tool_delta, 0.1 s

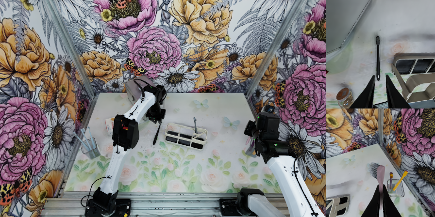R 429 631 434, 37 54 75, 90 -1 -44, 7. L -33 797 571, 11 99 -4, 97 -12 -23, 23. Camera 883, 0 76 65, 100 0 0

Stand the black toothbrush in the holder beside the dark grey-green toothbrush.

R500500500500500500493 L509497515499513502498
